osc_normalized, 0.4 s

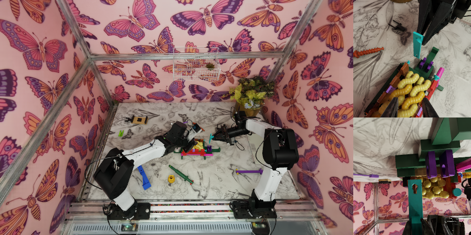R 358 -152 102, 2 85 -52, -100 5 4, 9. L 313 -27 140, 38 -67 -63, -86 -51 1, 32. Camera -120 61 885, 63 1 -78, -1 -100 -2

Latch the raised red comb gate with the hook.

[0.004, 0.043, 0.004, 0.004, 0.005, 0.007, 1.00, 0.000, 0.000, 0.000, 0.000, 0.000, 0.000, 0.35]
